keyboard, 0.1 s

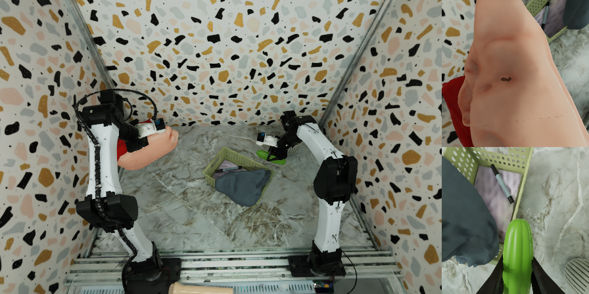R 228 738 554, -42 91 5, 27 8 96, 35. L -272 566 491, 24 88 42, 37 31 -87, 4. Camera 875, 0 77 64, 100 0 0

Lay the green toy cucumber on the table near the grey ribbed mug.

R> d13 w4 e3 x35 L> x4
